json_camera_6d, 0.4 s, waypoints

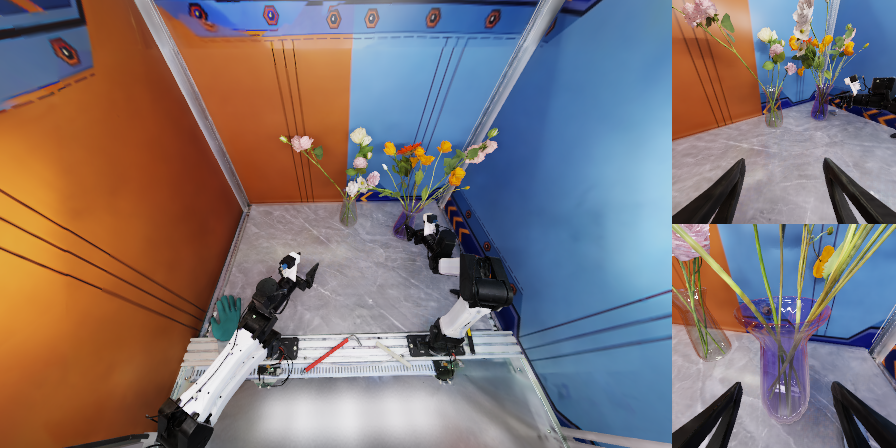R 368 2 938, -26 -65 71, 97 -20 17, 93. L -103 132 731, 53 -63 57, 85 40 -34, 79. Camera 878, -1 -64 -77
{"right": {"position": [0.368, 0.002, 0.938], "rotation": [-0.027, -0.734, -0.678, 0.965, -0.195, 0.173], "gripper": 0.093}, "left": {"position": [-0.103, 0.132, 0.731], "rotation": [0.010, -0.662, -0.750, 0.849, 0.402, -0.344], "gripper": 0.079}}

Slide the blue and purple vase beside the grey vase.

{"right": {"position": [0.380, 0.036, 0.894], "rotation": [-0.034, -0.712, -0.701, 0.960, -0.218, 0.175], "gripper": 0.093}, "left": {"position": [-0.103, 0.132, 0.731], "rotation": [0.009, -0.661, -0.750, 0.849, 0.402, -0.344], "gripper": 0.080}}
